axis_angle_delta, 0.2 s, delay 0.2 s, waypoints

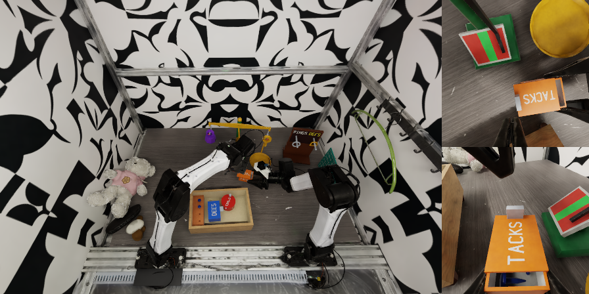R 348 -95 66, 25 90 -35, 96 -28 -2, 48. L 358 -21 148, 38 -17 -91, -43 -90 -1, 0. Camera -123 63 903, 62 -1 -78, -1 -100 0

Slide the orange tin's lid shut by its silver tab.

right position: -0.2 0.2 -2.5; rotation: 0.03 -0.99 0.13 1.2; gripper: 3.8
left position: -0.6 1.4 2.5; rotation: -0.63 -0.75 -0.20 0.8
